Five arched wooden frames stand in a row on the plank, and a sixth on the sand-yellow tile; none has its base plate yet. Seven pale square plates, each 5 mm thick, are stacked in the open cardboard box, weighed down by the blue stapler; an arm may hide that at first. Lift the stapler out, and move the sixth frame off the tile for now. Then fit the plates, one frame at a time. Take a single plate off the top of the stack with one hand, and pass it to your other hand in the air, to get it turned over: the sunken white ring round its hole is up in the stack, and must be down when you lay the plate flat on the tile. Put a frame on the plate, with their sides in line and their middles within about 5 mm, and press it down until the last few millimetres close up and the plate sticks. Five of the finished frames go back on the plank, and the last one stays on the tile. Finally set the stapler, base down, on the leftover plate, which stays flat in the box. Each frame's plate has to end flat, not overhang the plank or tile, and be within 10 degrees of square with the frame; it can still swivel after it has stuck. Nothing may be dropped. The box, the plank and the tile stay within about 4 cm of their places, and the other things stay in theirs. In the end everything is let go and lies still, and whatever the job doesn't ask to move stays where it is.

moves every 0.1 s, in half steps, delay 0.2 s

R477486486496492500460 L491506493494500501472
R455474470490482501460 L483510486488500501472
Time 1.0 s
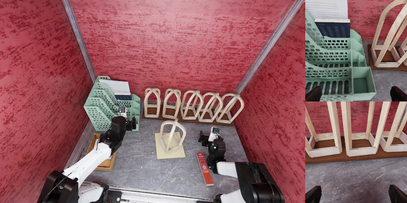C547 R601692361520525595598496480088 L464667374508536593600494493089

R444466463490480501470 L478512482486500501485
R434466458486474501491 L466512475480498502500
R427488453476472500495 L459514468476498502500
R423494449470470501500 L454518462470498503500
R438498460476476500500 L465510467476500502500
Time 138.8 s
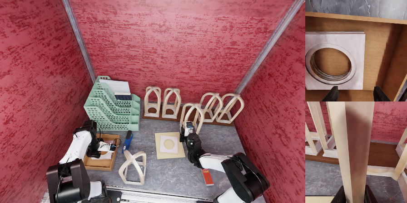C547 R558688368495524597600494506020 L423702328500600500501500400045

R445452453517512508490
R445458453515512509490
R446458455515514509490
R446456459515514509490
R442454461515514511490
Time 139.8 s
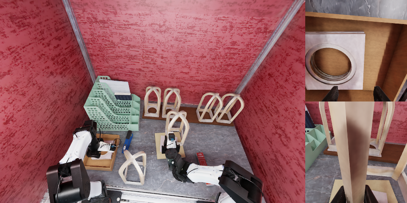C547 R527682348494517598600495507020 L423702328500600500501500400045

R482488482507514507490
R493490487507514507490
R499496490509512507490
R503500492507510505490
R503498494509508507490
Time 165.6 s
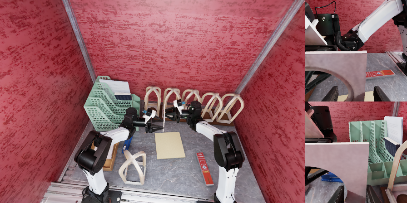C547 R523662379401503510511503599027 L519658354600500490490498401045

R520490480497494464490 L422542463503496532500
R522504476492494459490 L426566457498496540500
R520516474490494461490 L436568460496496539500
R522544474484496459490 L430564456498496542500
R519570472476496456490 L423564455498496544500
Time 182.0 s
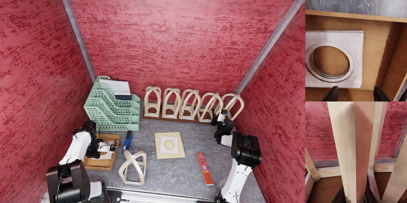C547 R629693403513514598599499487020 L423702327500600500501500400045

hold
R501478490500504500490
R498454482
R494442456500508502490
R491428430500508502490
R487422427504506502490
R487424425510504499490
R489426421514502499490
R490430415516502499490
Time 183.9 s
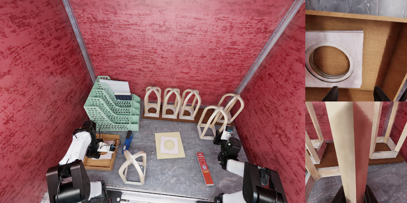C547 R616687362518524595598499482020 L423702327500600500501500400045

R425450469518504502490
R431458468518508502490
R429462467516508504490
R431464466516508504490
R435460468517510506490
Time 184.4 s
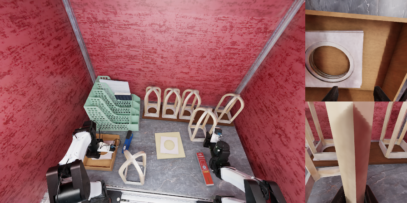C547 R597684357514521597599497486020 L423702327500600500501500400045

R437460468517512506490
R437462468517512508490
R439464468517512508490
R441464467517514510490
R441464469517514512490
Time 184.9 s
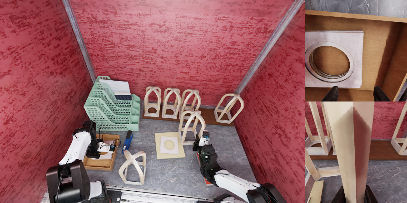C547 R578684351513521597599494488020 L423702327500600500501500400045

R439464472515514513490
R437464476515514513490
R434458480515514515490
R434460480516514517490
R440468480514514517490
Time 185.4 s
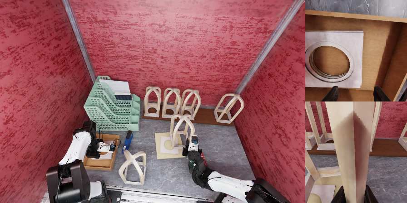C547 R561684344512520597599492489020 L423702327500600500501500400045

R450476481514514517490
R462482483511514515490
R477480488511512515490
R487484491511512515490
R495490494512510517490
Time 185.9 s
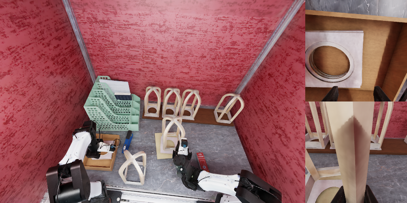C547 R548685340514518597599492488020 L423702327500600500501500400045

R498492496509508515490
R498490498512506517490
R500486498514506519490
R500486498514506519490
R504490496512506517490
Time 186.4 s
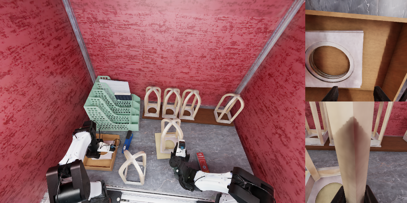C547 R547688339516518597599491485020 L423702327500600500501500400045

R506492495512504517490
R505494493512504517490
R505490493509504515490
R504482496509504515490
R504480496509504515490
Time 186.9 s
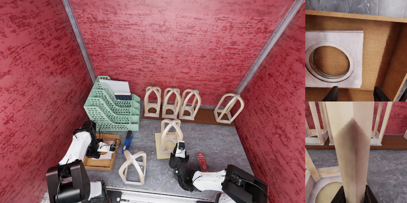C547 R547690339516517597599493485020 L423702327500600500501500400045

R504480496509504515490
R504480496509504513490
R504482496509504513490
R504482498507504509490
R502486500505502508490
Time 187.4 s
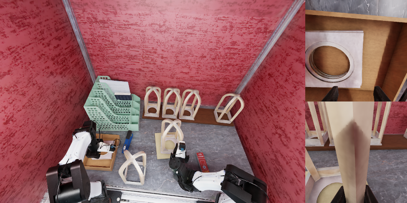C547 R547690339517516597599496484020 L423702327500600500501500400045

R500488500
R500494500
hold
hold
hold
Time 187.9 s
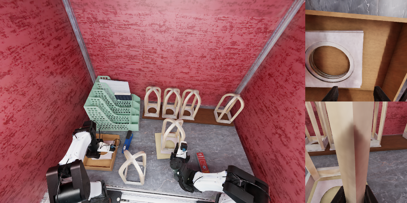C547 R547688339517514597598501482020 L423702327500600500501500400045

hold
R502510498498502498490
R501520494498504498490
R501526494
R502532496496504496490
R504534500495502494490
R504530500
R504528500
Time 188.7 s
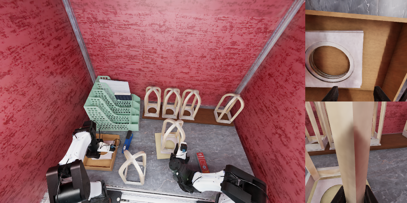C547 R547689338518514597598502481020 L423702327500600500501500400045

R502526500
R502524502
R502524502
R502536498491498489490
R504544496486496481490
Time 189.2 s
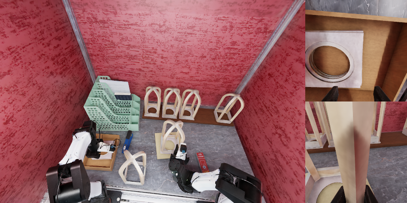C547 R547692338519515597598501481020 L423702327500600500501500400045

R507554491481494474490
R509566489475492466490
R509566489475492466490
R509562489477492468490
R509558489479492470490
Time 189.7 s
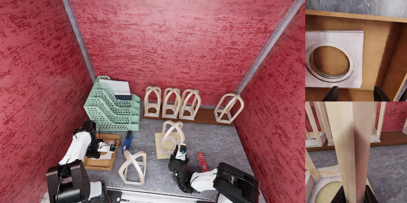C547 R547694338519515597598500481020 L423702327500600500501500400045

R509558489479492470490
R506536495488496483490
R500514500497500494490
R498488504505504506490
R497464508512506517490
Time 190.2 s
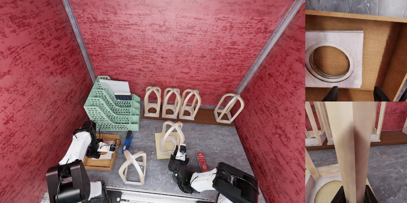C547 R548694338519515597598500481020 L423702327500600500501500400045

R499446506509506513490
R499426506507504511490
R498426504502502504490
R498440502498502496490
R498470502495502492490
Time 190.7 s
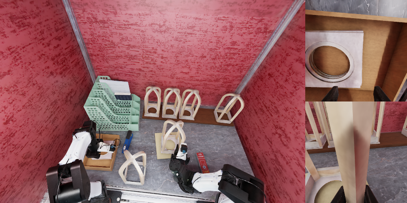C547 R548689338519514597598502481020 L423702327500600500501500400045

R498488502495500492490
R496490502
R494484505
R492480505
R493480507
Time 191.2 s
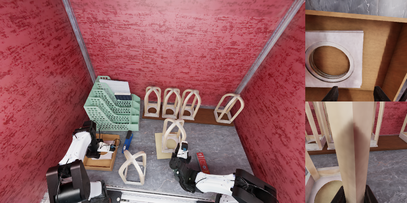C547 R548686337519516597598498481020 L423702327500600500501500400045

R493478507505500506490
R492482505503500506490
R496488504
R498494502
hold
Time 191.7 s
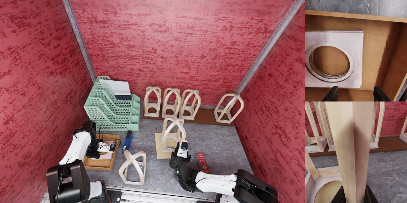C547 R548684338519515597598499481020 L423702327500600500501500400045

hold
hold
hold
hold
hold
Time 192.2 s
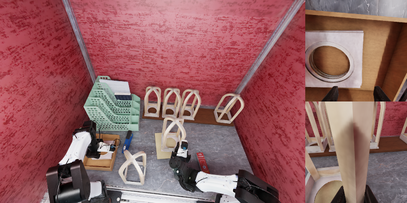C547 R547683338519516597598499481020 L423702327500600500501500400045

hold
hold
hold
R521500510 L500518502
R542498518 L500536502500502500500
R565496528 L500550502
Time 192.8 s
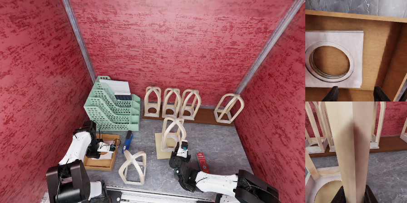C547 R547683338519516597598500481020 L423702327500600500501500400045

R579498531502498496490 L498552504
R575500531502494496490 L497550510
R571500531502492496490 L497536512
R565496532504488496490 L497524510
R561494530504486498490 L499514508
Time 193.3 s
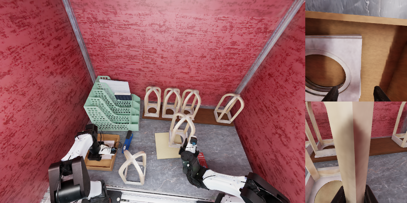C547 R563683344524517596597500476020 L423710326500600499501499400045

R561494528504486498490 L500512504
R561492528504484498490 L500512500
R557492527504484498490 L502512500
R557492525506484497490 L502512498
R556492521506482497490 L502514498
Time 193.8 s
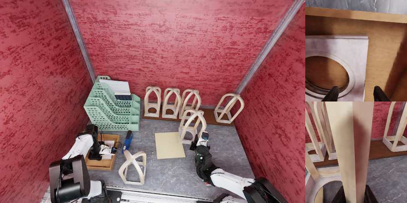C547 R581683351525517595597500474020 L422711328499600501501501400045

R554492519506482497490 L502512498
R556492517506482495490 L500508500
R556492515506482495490 L500506502
R552492515508482495490 L500506500
R554492517506482495490 L502506500
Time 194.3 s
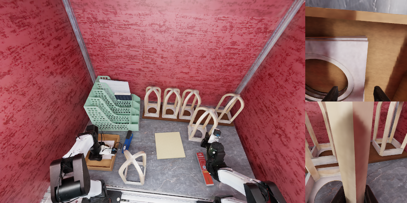C547 R599682355526518595596500473020 L422713327500600501501501400045

R554490519508482495490 L502506500
R550482521510482495490 L500504500
R548478538512482495490 L500506500
R545478550511482493490 L502506498
R535478553511482493490 L502504498
